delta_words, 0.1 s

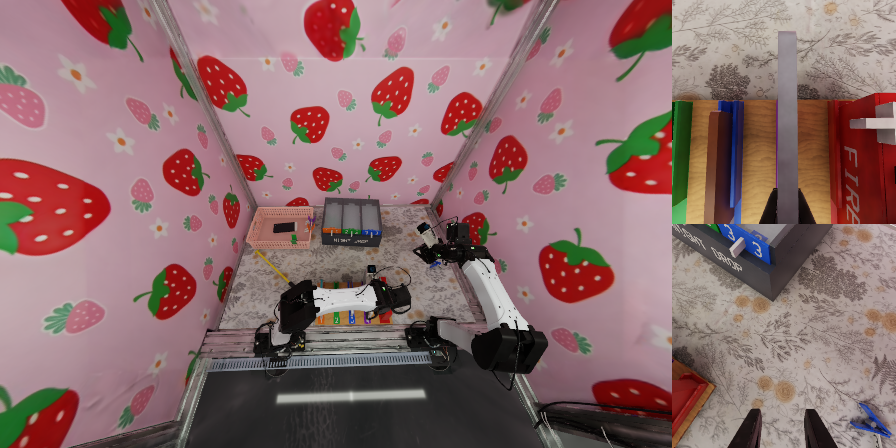R 351 686 422, -33 77 54, 85 0 52, 30. L 136 783 274, -2 86 51, 100 1 1, 9. Camera 893, 0 77 63, 100 0 0

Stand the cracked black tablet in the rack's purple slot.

R right 0 tipaway 0 open 1 L left 2 down 4 near 1 tipright 1 open 16
